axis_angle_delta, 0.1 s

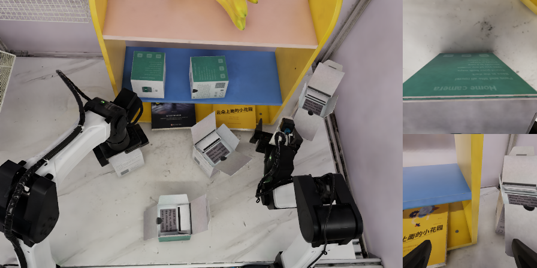R 422 -325 102, 96 -23 -19, -24 -97 -2, 94. L 349 133 80, 6 1 -100, 49 -87 2, 94. Camera -4 -15 950, 42 -8 -90, -3 -100 8

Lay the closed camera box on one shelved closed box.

right position: 0.0 0.0 0.0
left position: -0.1 0.4 -1.9; rotation: 0.91 0.30 0.28 3.4; gripper: 9.4
